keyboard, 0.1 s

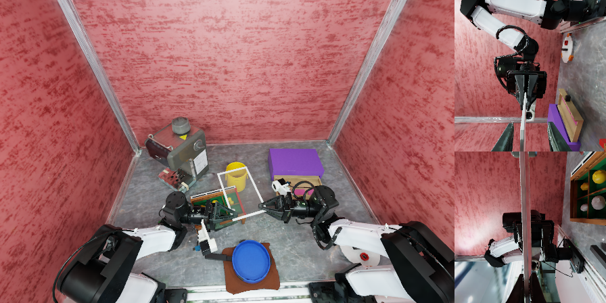R 109 589 322, -100 1 6, 1 100 1, 3. L 10 598 288, 100 0 -8, 0 100 -3, 31. Camera 803, -1 71 70, 100 2 0

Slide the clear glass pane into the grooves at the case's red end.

R> x3 L> s1 x1
